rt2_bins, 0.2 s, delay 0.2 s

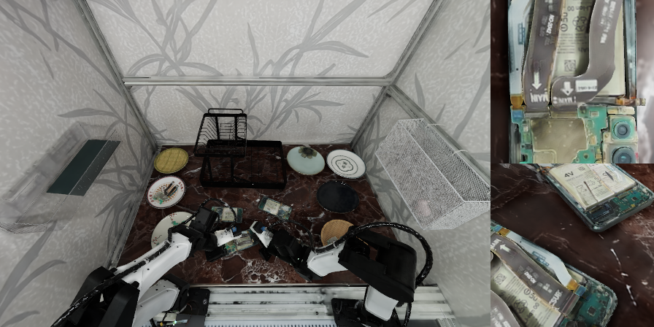R 221 56 19, 48 71 -51, 83 -56 0, 0. L 179 176 22, 16 -41 -90, -92 -39 1, 60. Camera -42 80 795, 64 4 -77, 6 -100 0

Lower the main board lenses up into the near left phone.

0 128 128 128 128 128 128 255 127 127 128 128 128 127 61
